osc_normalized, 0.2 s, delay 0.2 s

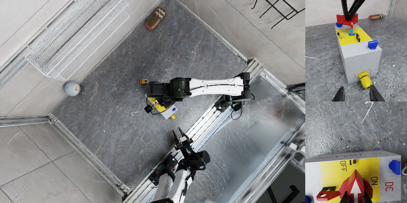R 305 21 162, 7 28 -96, 99 -15 3, 18. L 119 78 115, 91 -35 -20, -36 -93 -1, 32. Camera 289 91 928, 5 -5 -100, -73 -68 0

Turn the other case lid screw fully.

[0.004, -0.004, -0.004, 0.005, 0.002, -0.002, 1.00, 0.000, 0.000, 0.000, 0.000, 0.000, 0.000, 0.34]
